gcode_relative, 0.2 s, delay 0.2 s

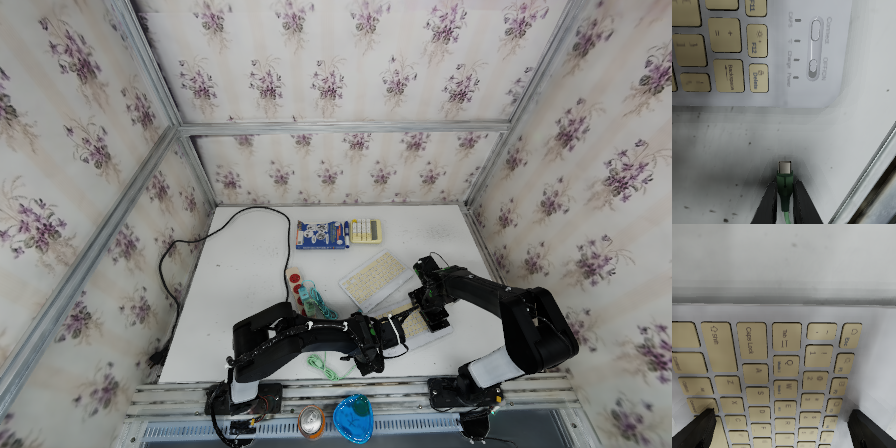R 218 -237 20, -1 1 -100, -94 -35 0, 90. L 95 -35 16, 5 -12 -99, -93 -36 0, 9. Camera -131 71 892, 65 -3 -76, -3 -100 1

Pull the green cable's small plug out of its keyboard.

T1 G91 G1 X0.2 Y-0.6 Z0.0
T2 G91 G1 X0.3 Y0.4 Z0.0 A0.1 B0.2 C-0.1 S26.4
